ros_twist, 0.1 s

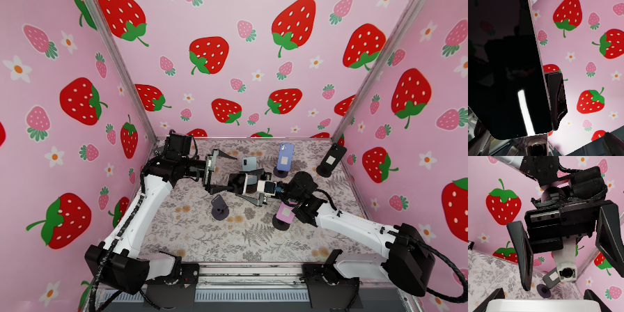R 210 43 346, 13 98 12, 86 -17 48, 71. L 239 80 367, 3 -96 -27, 75 -15 64, 95. Camera -114 70 888, 63 0 -77, 0 -100 0

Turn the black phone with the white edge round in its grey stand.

right_twist: {linear: {x: 0.027, y: 0.050, z: -0.073}, angular: {x: -0.40, y: 0.52, z: -0.40}}
right_gripper: {position: 0.060}
left_twist: {linear: {x: 0.012, y: 0.083, z: 0.014}, angular: {x: 0.14, y: -0.13, z: 0.03}}
left_gripper: {position: 0.096}
